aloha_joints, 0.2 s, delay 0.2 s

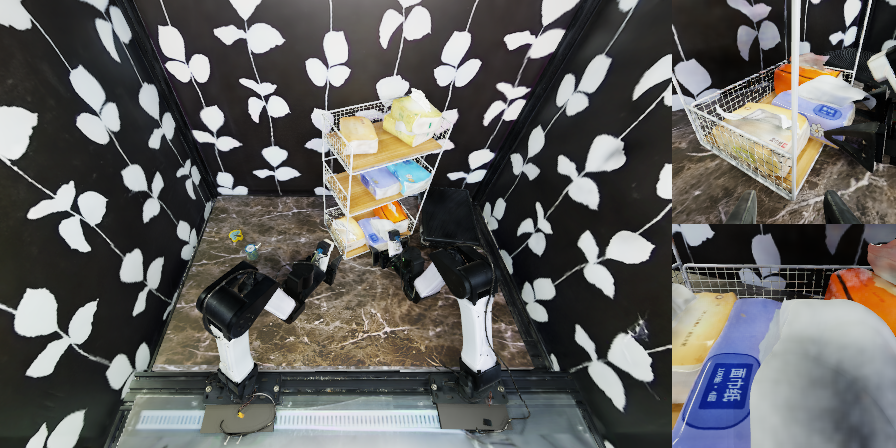R joints 23 126 43 70 -2 0, 461 -119 47, 90 38 -23, 39 -92 0, 95. L joints -34 105 28 66 0 1, 365 60 114, 82 -55 -18, -56 -83 0, 40. Camera -128 66 870, 64 -1 -77, 0 -100 1
[-0.596, 1.827, 0.495, 1.159, 0.006, 0.012, 0.42, 0.398, 2.192, 0.749, 1.214, -0.036, -0.008, 1.00]

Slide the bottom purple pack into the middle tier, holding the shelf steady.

[-0.599, 1.837, 0.511, 1.151, 0.003, 0.013, 0.42, 0.398, 2.192, 0.749, 1.214, -0.037, -0.008, 0.57]
